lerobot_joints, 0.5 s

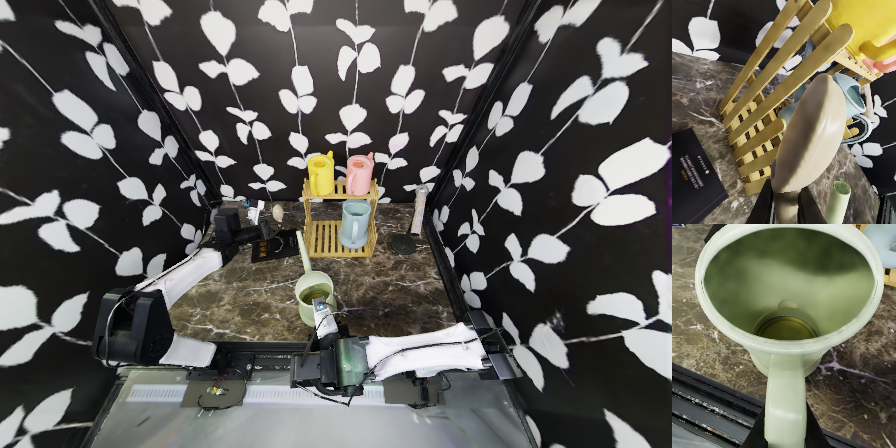R joints 96 78 61 -58 43 68, 92 -29 172, 67 25 -70, 34 -94 -1, 18. L joints -7 88 57 5 40 -25, 418 147 216, 61 -72 -33, -42 -65 64, 15. Camera -55 -58 799, 64 -1 -77, 0 -100 1
{"right_j1.pos": 96.1, "right_j2.pos": 78.1, "right_j3.pos": 61.2, "right_j4.pos": -58.0, "right_j5.pos": 43.5, "right_j6.pos": 68.4, "right_grip.pos": 19, "left_j1.pos": -7.1, "left_j2.pos": 88.1, "left_j3.pos": 57.3, "left_j4.pos": 4.7, "left_j5.pos": 40.1, "left_j6.pos": -24.9, "left_grip.pos": 16}

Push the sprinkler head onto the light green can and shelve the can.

{"right_j1.pos": 96.2, "right_j2.pos": 78.1, "right_j3.pos": 61.2, "right_j4.pos": -58.0, "right_j5.pos": 43.5, "right_j6.pos": 68.4, "right_grip.pos": 0, "left_j1.pos": -14.6, "left_j2.pos": 88.9, "left_j3.pos": 64.2, "left_j4.pos": 0.8, "left_j5.pos": 33.2, "left_j6.pos": -28.5, "left_grip.pos": 0}
